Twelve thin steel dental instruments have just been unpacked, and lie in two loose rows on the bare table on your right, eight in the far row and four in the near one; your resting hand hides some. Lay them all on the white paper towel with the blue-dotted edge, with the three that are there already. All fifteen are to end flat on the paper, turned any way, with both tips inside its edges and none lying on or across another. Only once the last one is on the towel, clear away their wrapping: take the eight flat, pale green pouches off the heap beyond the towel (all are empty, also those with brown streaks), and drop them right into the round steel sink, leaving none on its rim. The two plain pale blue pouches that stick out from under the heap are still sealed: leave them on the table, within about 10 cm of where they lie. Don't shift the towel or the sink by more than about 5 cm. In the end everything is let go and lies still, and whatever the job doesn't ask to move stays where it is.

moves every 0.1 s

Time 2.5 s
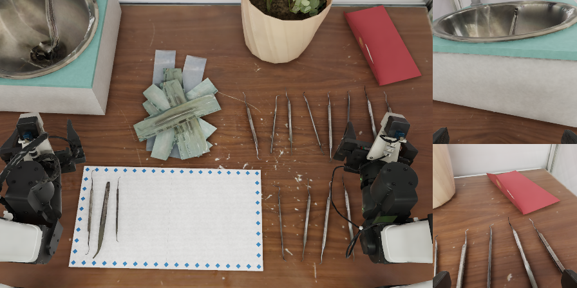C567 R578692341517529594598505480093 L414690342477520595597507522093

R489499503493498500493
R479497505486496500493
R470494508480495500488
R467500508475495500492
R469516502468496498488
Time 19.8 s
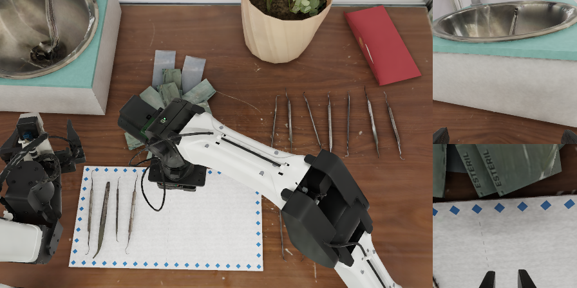C567 R482704317497600495599502489021 L414690342478520595597507522093

R532483532504498503500
R532483532504498503500
R533484532504499503500
R535484532504499503505
R535484532504499502505
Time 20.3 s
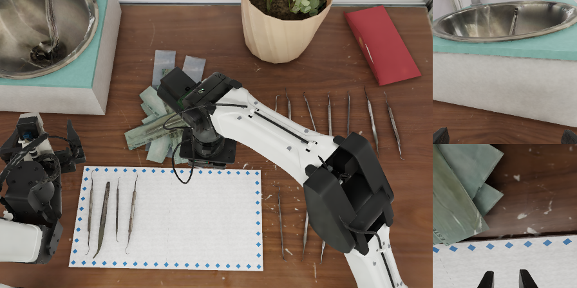C567 R496704327498600494599501486024 L414690342478520595597507522093

R535484532505498502505
R535484531505498502500
R537484530504498501500
R537484531505498501500
R538484531505498500500
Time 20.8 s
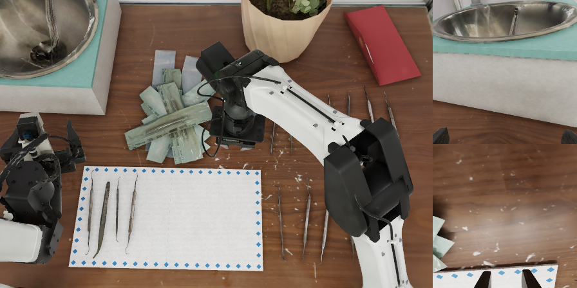C567 R510704338498600494599502485027 L414690342478520595597507522093

R538484531504498500500
R538485531504499499500
R538486531504499499500
R538492529503499498506
R538498527501499497506
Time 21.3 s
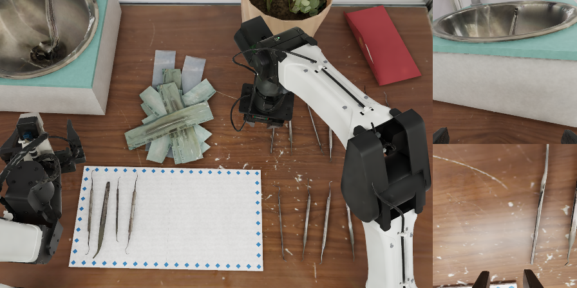C567 R524701349497600498598502482031 L414690342478520595597507522093

R527501519500498497500
R520509513500498498500
R514514508500497498500
R512517508
R509515507
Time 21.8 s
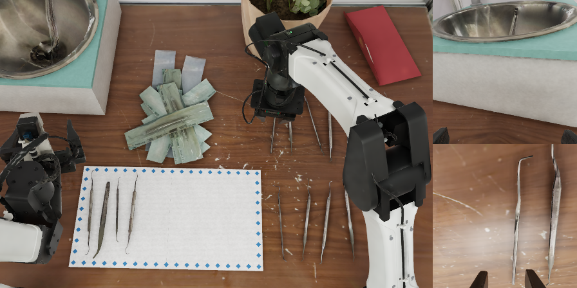C567 R529706353499600496599501483032 L414690342478520595597507522093

R509514506
R508512506
R507512506
R506511506
R506510507
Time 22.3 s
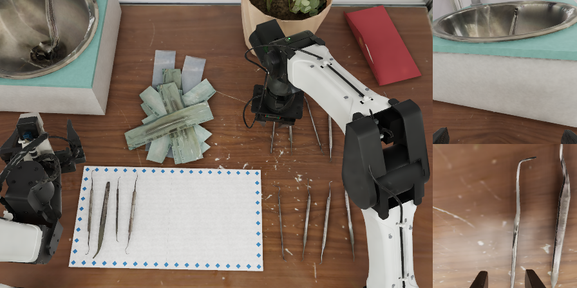C567 R530710353499600496599500484032 L414690342478520595597507522093

R506511507
R506511506
R507510505
R507506505
R507503505
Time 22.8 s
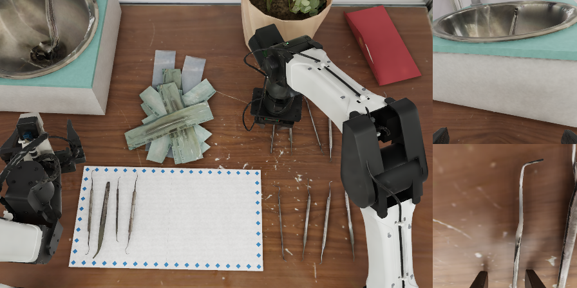C567 R530713353499600496599501484032 L414690342478520595597507522093

R506502506
R507502505
R507502505
R506502504
R504501502
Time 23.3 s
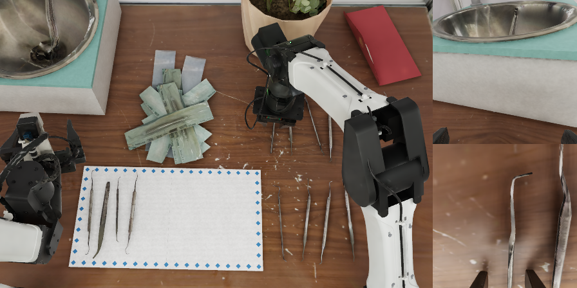C567 R531713354499600497599500484032 L414690342478520595597507522093

hold
hold
hold
R500500499500500500467
R499500500500500501467
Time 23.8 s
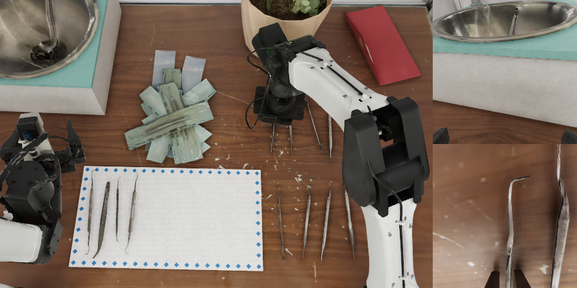C567 R531714355499600498599500484008 L414690342478520595597507522093

R500500499500500500487
hold
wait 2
R500487499
R500474499
R495462496
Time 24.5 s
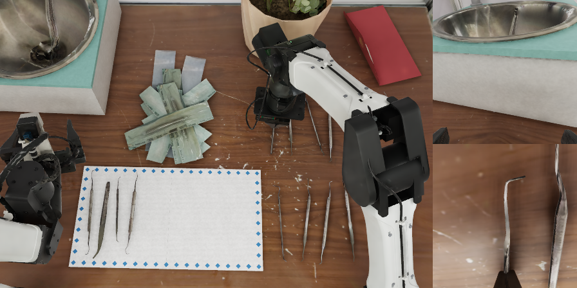C567 R532712354500600496599499484003 L414690342478520595597507522093

R489451494
R479455486
R470461477502499501498
R462469472
R461476471502499502498
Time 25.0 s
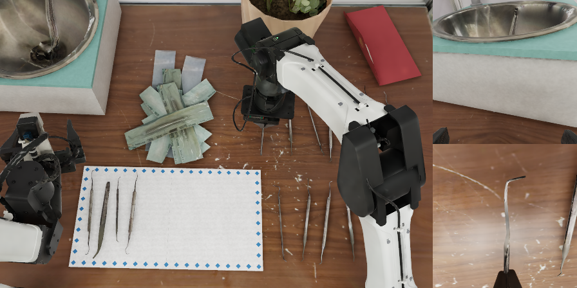C567 R523704348501600496599499488003 L414690342478520595597507522093

R464482471
R465485472501501501498
R464484473502501502498
R462483473503501502498
R462483473503502503498
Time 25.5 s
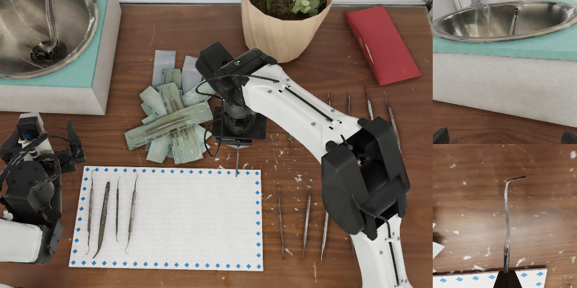C567 R509705337502600495600497491003 L414690342478520595597507522093

R462482474503502503498
R462482475503502503498
R462483475503502503498
R461483476503502504498
R460484476503502504498
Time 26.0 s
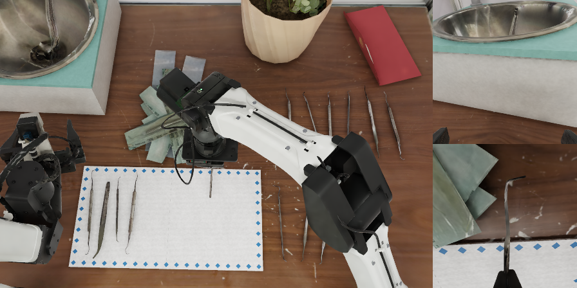C567 R495704326502600496600497493003 L414690342478520595597507521093

R460485476502502503498
R460488475502501502498
R461492474
R464497472
R465497472499502500498
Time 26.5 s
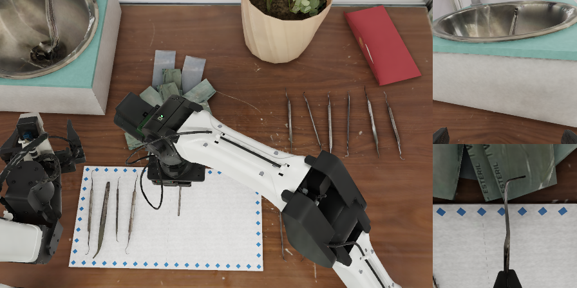C567 R479702316500600498600500495003 L414690342478520595597507521093

R466496472
R465495472499501500498
R465495471
R477495478
R482499479
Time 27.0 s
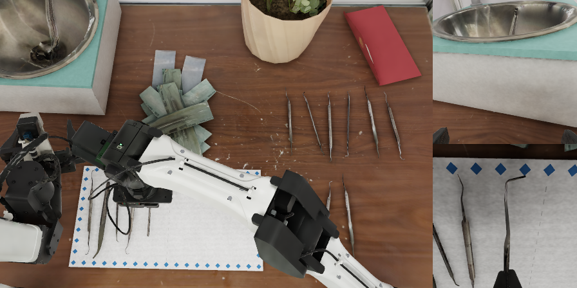C567 R466703308499600499600501497003 L414690342478520595597507521093

R486502481499502498498
R482503483
R487502486
R492504489
R497505493
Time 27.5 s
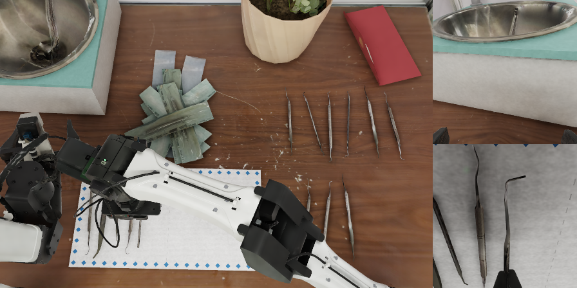C567 R461706303500600498600500497003 L414690342478520595597507521093

R498507496
R497509496
R495507496
R493507497
R494508496
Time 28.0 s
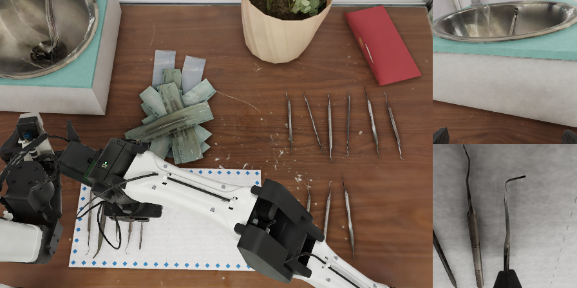C567 R462709302501600498600499496003 L414690342478520595597507521093

R494508495
R494506495
R495503496
R495501497
R495500497
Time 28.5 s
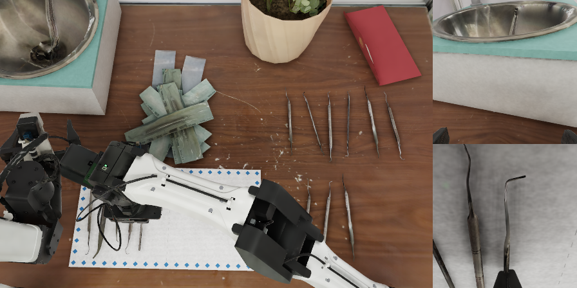C567 R461711302501600498600499496003 L414690342478520595597507521093

R496500496
R496500496
R496500497
R497499498
R498498500
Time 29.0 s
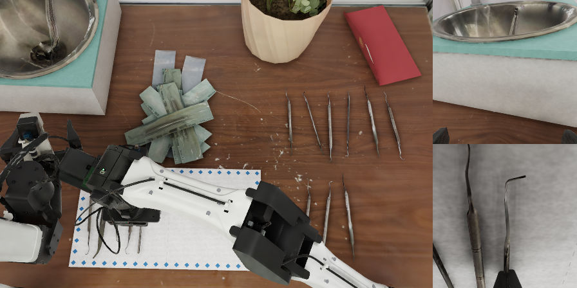C567 R461712301501600498600499496003 L414690342478520595597507521093

R498497501
R498497502
R498497501
hold
hold
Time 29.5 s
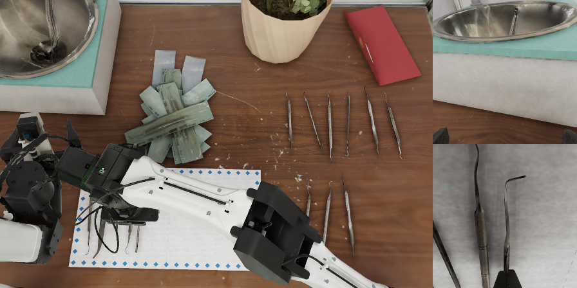C567 R460711301500600498600500495003 L414690342478520595597507521093

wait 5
R502503500
R502505500
R502505500500499500514
R502505500500499500512
R502503500500499500508
hold
hold
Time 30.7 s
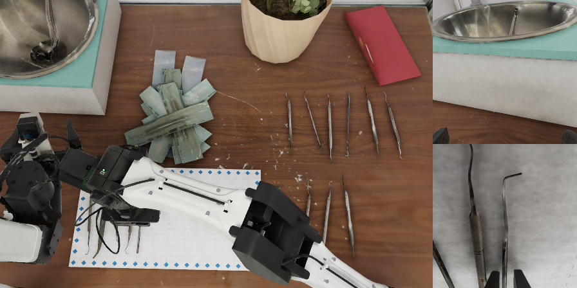C567 R460712301501600498600499495014 L414690342478520595597507521093

hold
R500486501
R500472502
R508463507
R517460512
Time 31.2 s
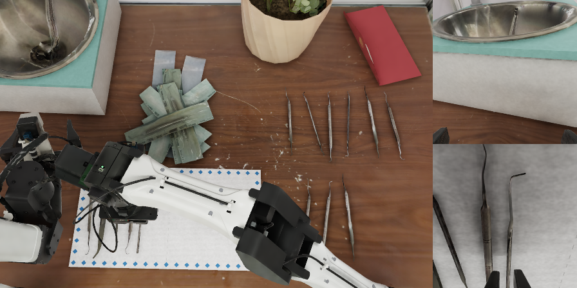C567 R460708301500600498600500496014 L414690342478520595597507521093

R532470516
R539474523
R542480527500500500504
R536485528
R532488527501499504505
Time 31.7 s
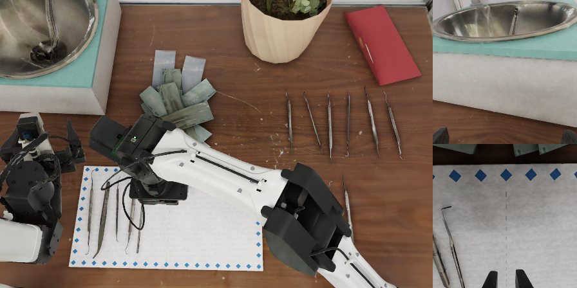C567 R475704309504600496600496495018 L414690342478520595597507521093

R530489527502498504500
R529487528502498505500
R528487528502498505500
R530487528502498504500
R531488527502497504500
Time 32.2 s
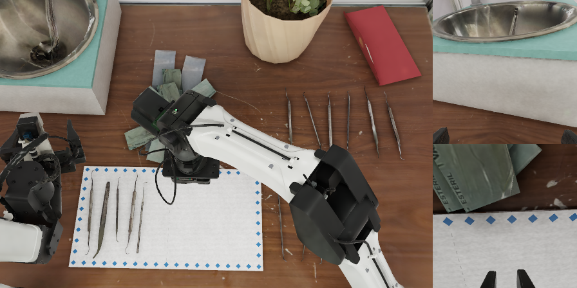C567 R489704319503600496600497494019 L414690342478520595597507521093

R531488526502497504505
R532488526502497504505
R531488527502497504505
R531489526502497503500
R532489526502497503500
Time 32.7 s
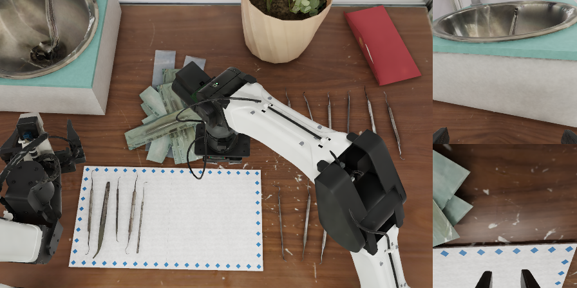C567 R503704330502600496600497494026 L414690342478520595597507521093

R532490525502497503500
R533489525502498503500
R533489526503498503500
R533489525502497503505
R534489525502497503505
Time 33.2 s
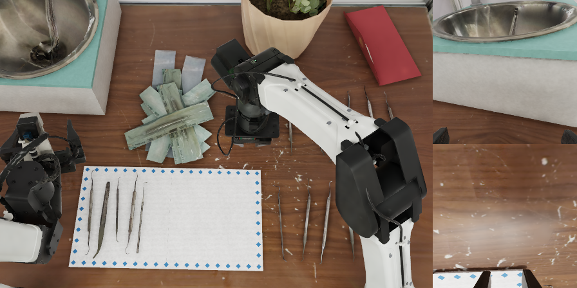C567 R518704339502600495600498494029 L414690342478520595597507521093

R534489525502497503505
R533489526502497502500
R532489526503497502500
R531489527502497502500
R533495525501497502500
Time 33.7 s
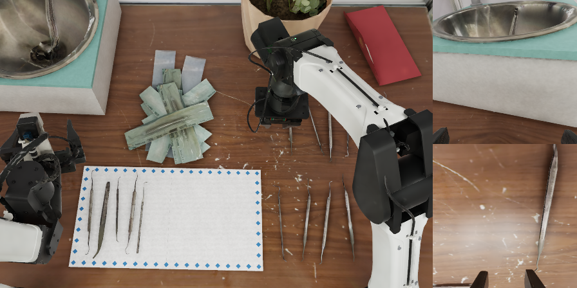C567 R532701349500600498600500494032 L414690342478520595597507521093

R532499524
R523504515498497500500
R514513509498497500500
R508517505498497500500
R507520505
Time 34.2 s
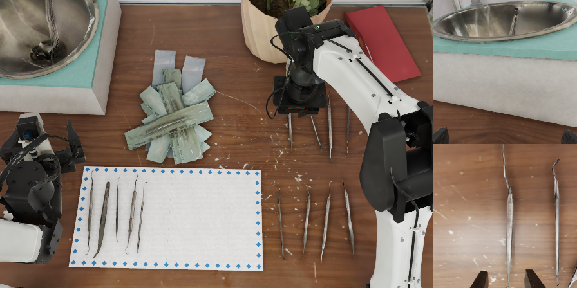C567 R540703355500600499600500496032 L414690342478520595597507521093

R504517504
R504518503
R503516503
R502516502
R502516502
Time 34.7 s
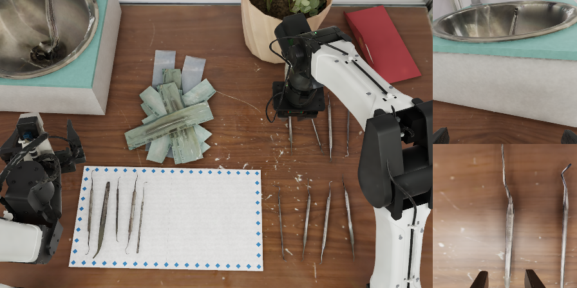C567 R540708355500600498600500497032 L414690342478520595597507521093

R502516502
R502515502
R502515501
R502513501
R503510501
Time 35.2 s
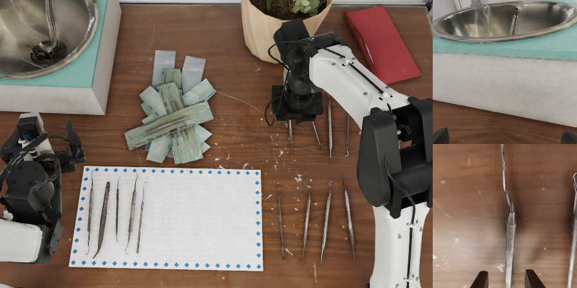C567 R540712355500600498600500497032 L414690342478520595597507521093

R502508501
R502506501
R503506500
R503506500
R502506500
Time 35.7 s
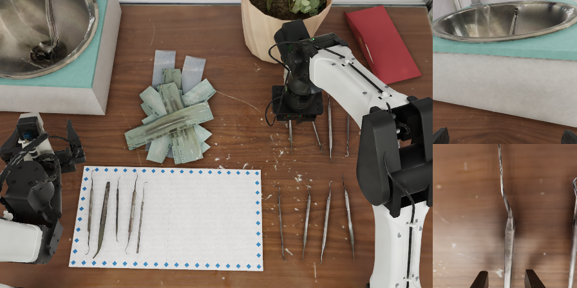C567 R541713356500600498600500497032 L414690342478520595597507521093

R501504500
hold
hold
hold
R499499500500500501468
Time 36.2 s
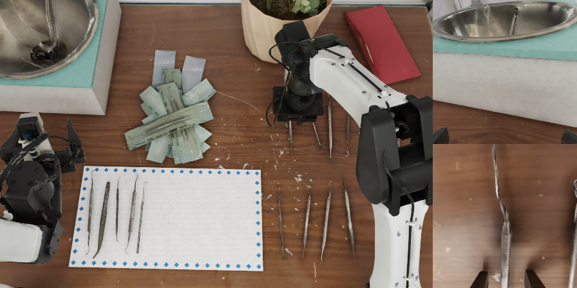C567 R541714356500600498600500497023 L414690342478520595597507521093

R500499500500500501468
R500499500500500501487
hold
hold
hold
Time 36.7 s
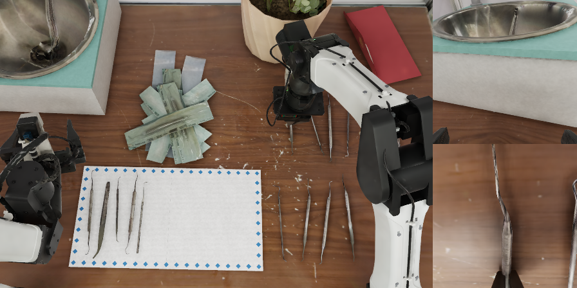C567 R541714356500600498600500497005 L414690342478520595597507521093

R499487500
R499475500
R495463496
R490454493
R481459484
R473462477
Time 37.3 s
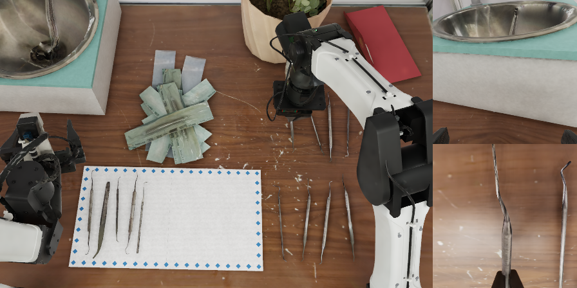C567 R539707354500600496600500497005 L414690342478520595597507521093

R464469473
R462477471
R465485469501503500496
R467488470501504500496
R466487473502504500496
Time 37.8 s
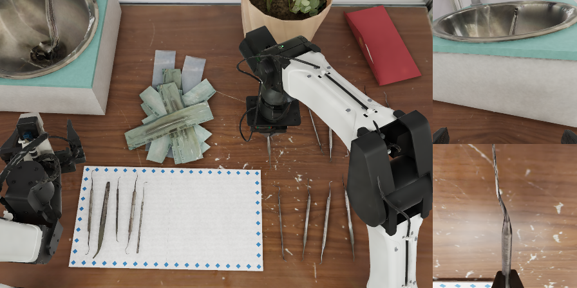C567 R525704343501600494600499500005 L414690342478520595597507521093

R464485476504504501496
R464485477504504502496
R465485476504504502496
R465486476504504502496
R464486476504504502496
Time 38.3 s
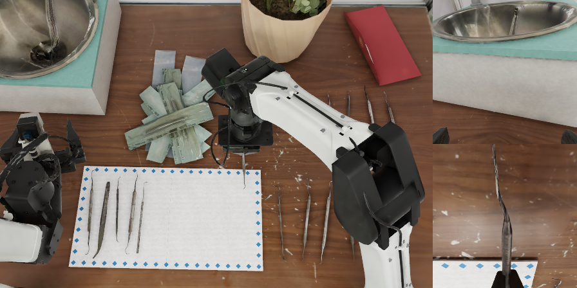C567 R511704333502600494600498500005 L414690342478520595597507521093

R464486476504504502496
R464486476504504502496
R464486477504505502496
R464487477504505502496
R462487478504504502496
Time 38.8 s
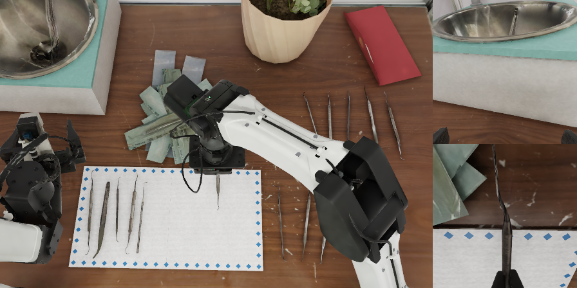C567 R498704322502600495600498500005 L414690342478520595597507521093

R462488478503504502496
R463491477502504502496
R466496475501504500496
R468499473500504499496
R467499473500504498496
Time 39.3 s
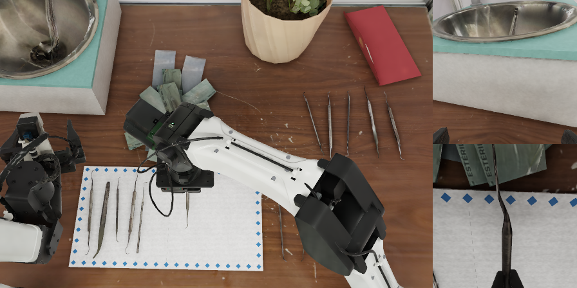C567 R483702313499600498600501499005 L414690342478520595597507521093

R467497473500504499496
R468497473500504498496
R480496481500504498496
R483501483500504498496
R487504484500504498496
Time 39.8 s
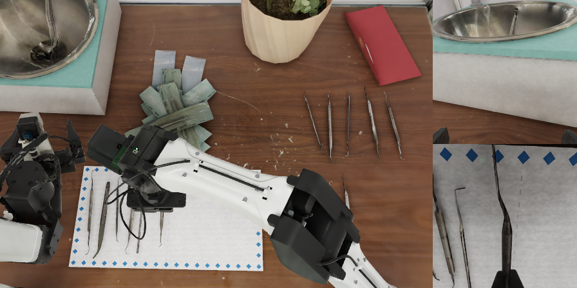C567 R472703305499600498600501498005 L414690342478520595597507521093

R485506484500503498496
R488503487
R492504491
R497505495
R498507497
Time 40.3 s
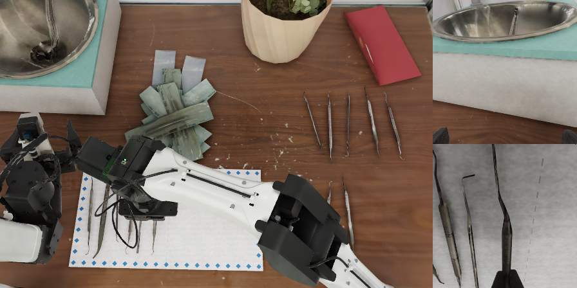C567 R468706302499600497600501497005 L414690342478520595597507521093

R498510497
R498512496
R497513496
R497512496
R497510496
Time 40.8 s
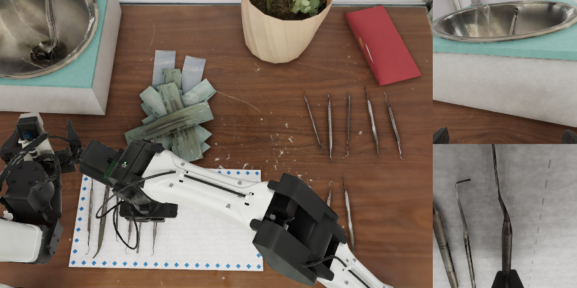C567 R468710302500600497600500497005 L414690342478520595597507521093

R497507495
R497504496
R498503496
R499503496
R499503495
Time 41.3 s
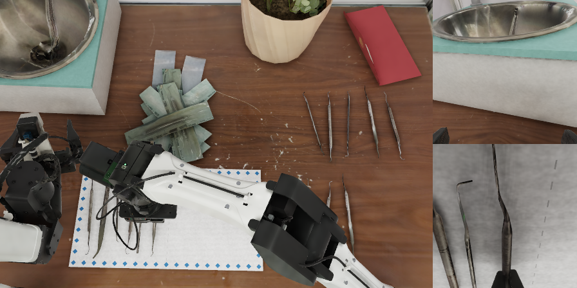C567 R468710302499600497600501497005 L414690342478520595597507521093

R499503495
R500502496
R500501498
hold
R501500502
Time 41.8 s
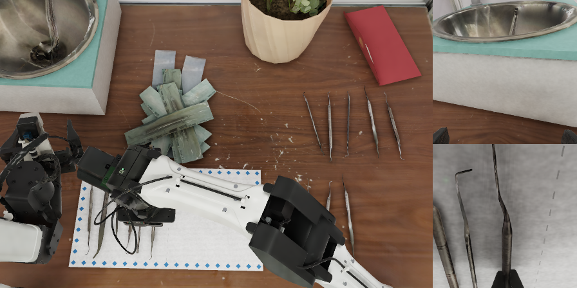C567 R467711301500600497600500496005 L414690342478520595597507521093

R501500502
hold
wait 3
R500500501
R500501501
R500501501500500500514
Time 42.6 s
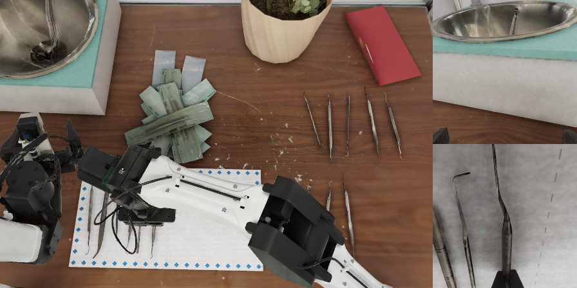C567 R467711301500600498600500496006 L414690342478520595597507521093

R500501501500500500512
R500500501500500500509
hold
hold
hold
R500487501
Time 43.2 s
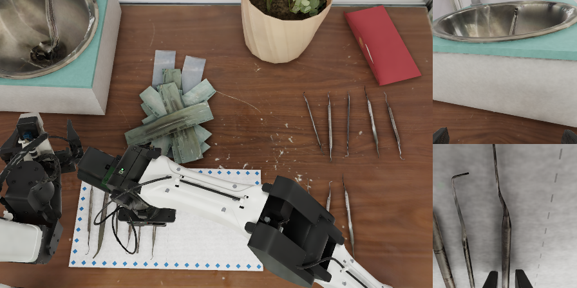C567 R467712301501600498600499496016 L414690342478520595597507521093

R501474501
R510466506
R520464510
R533472515500498499500
R540473522500496501500
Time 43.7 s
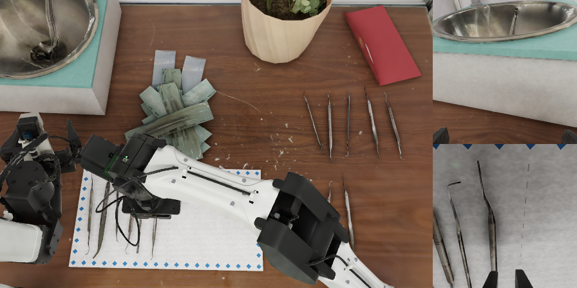C567 R472706304503600497600497496016 L414690342478520595597507521093

R543477524501495502500
R539481525502494503500
R534485524502494504504
R532486525503493505500
R532486526503494505500
